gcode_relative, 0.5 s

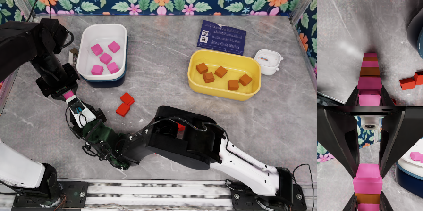R 254 263 66, 77 63 -6, 63 -77 1, 31. L 273 279 104, -1 -1 -100, 62 -79 1, 31. Camera -90 -6 701, 48 1 -88, 1 -100 -1

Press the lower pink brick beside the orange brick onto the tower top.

T1 G91 G1 X-0.4 Y-0.5 Z-0.3 A0.0 B0.0 C0.0 S0.0
T2 G91 G1 X-9.7 Y2.7 Z-15.1 A0.2 B3.3 C0.4 S25.3
